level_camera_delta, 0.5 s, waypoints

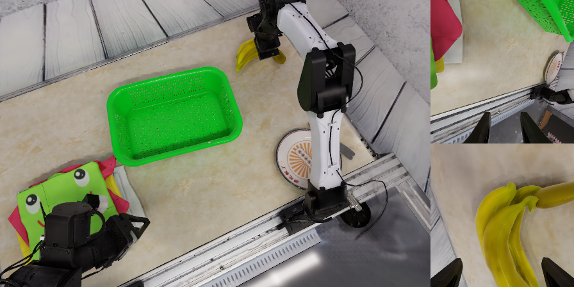R 141 725 656, -11 92 37, 32 38 -87, 87. L -176 661 60, 48 78 40, 60 -63 50, 33. Camera 809, 0 93 38, 100 0 0

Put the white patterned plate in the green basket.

R501481495502500500501 L500500500500500500499
